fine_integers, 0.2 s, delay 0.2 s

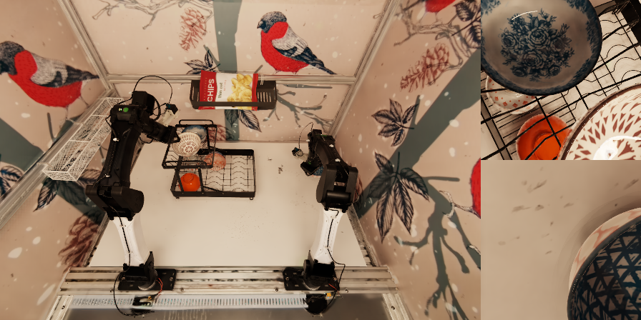R 458 -392 81, 12 -17 -98, 62 -75 21, 40. L 446 222 309, 44 -39 -81, -45 -88 17, 6. Camera -139 -32 861, 65 -1 -76, 0 -100 1
45833,-39158,8074,27676,9916,843,4045,44584,22194,30889,26718,-5714,7687,639

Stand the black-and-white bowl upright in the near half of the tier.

46973,-39631,5437,27443,10027,1217,4012,44934,22168,26794,26979,-5450,6184,0
